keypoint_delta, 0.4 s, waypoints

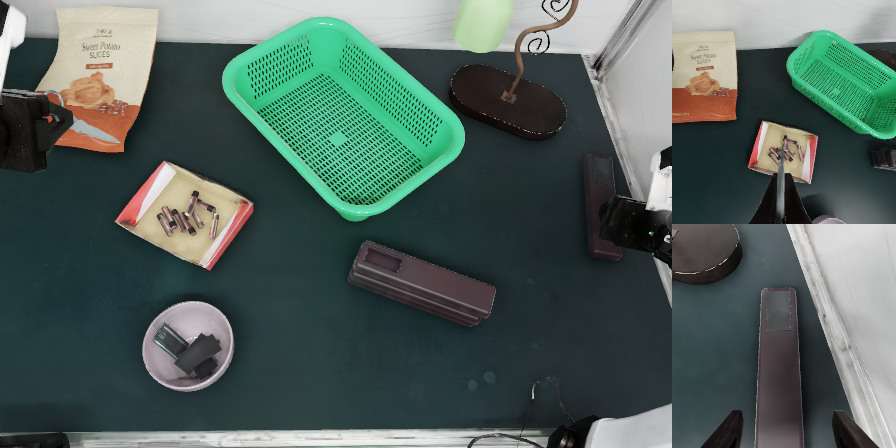R 485 662 377, 13 73 67, 98 0 -19, 63. L -266 425 339, 28 66 69, 96 -16 -24, 4. Camera 728, 4 88 47, 100 -5 0

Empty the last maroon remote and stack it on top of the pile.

R496537502494499502503498502 L500500500495501501504500499
